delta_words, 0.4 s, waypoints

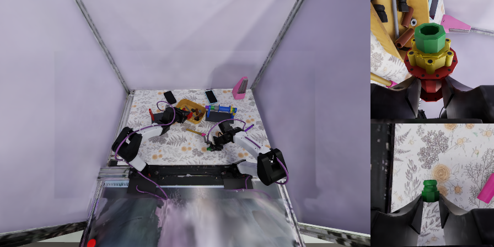R 160 892 325, -67 74 -11, -13 3 99, 27. L 1 798 546, 54 41 73, 25 -91 33, 34. Camera 958, -2 86 51, 100 2 0

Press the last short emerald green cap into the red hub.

R left 36 up 52 away 78 tipaway 1 cw 22 close 27 L right 0 tipaway 0 close 34
